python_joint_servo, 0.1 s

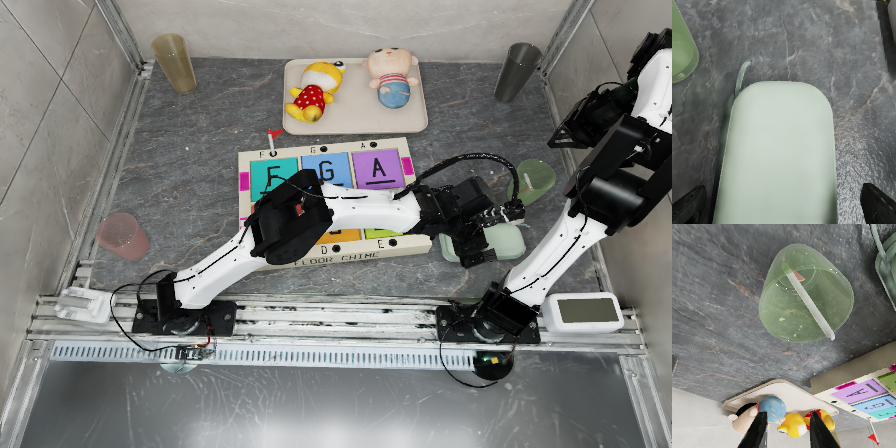R joints -31 111 106 -86 -22 94, 342 -443 187, 18 31 -93, -81 58 4, 27. L joints -72 143 113 -16 8 9, 177 -315 52, 8 -70 -71, -99 -12 0, 92. Camera -197 -1 840, 45 1 -89, 2 -100 1
right.servo_j([-0.550, 1.929, 1.856, -1.504, -0.376, 1.642])
right.gripper.move(0.027)
left.servo_j([-1.260, 2.493, 1.980, -0.280, 0.131, 0.148])
left.gripper.move(0.092)

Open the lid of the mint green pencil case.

left.servo_j([-1.260, 2.493, 1.935, -0.233, 0.137, 0.156])
